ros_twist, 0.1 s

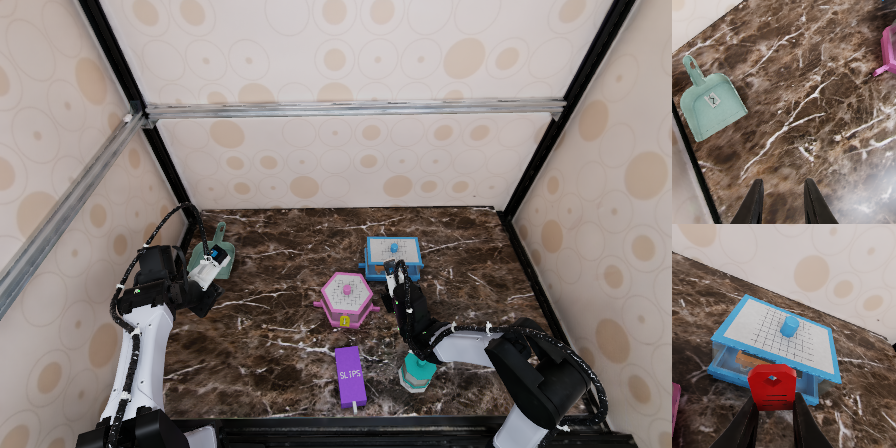R 412 -114 120, 95 4 -31, 15 -92 35, 25. L 321 344 198, 60 -21 -77, -52 -83 -18, 27. Camera -109 38 907, 67 2 -74, 2 -100 -1

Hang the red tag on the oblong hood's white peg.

right_twist: {linear: {x: -0.001, y: -0.004, z: -0.065}, angular: {x: 0.51, y: 0.21, z: -0.24}}
right_gripper: {position: 0.018}
left_twist: {linear: {x: 0.004, y: -0.006, z: 0.001}, angular: {x: 0.00, y: 0.00, z: 0.00}}
left_gripper: {position: 0.027}
